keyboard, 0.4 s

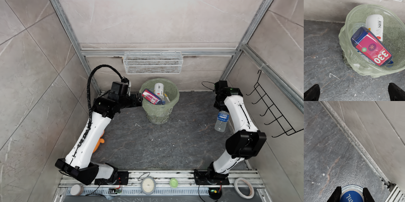R 481 653 473, 56 80 20, 70 -34 -62, 29. L -104 536 453, 30 66 69, 95 -29 -13, 91. Camera 902, 0 77 64, 100 0 0

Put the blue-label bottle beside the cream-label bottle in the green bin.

R> a42 r63 w11 i26 e12 j16 x27 L> a61 f42 s36 i1 j9
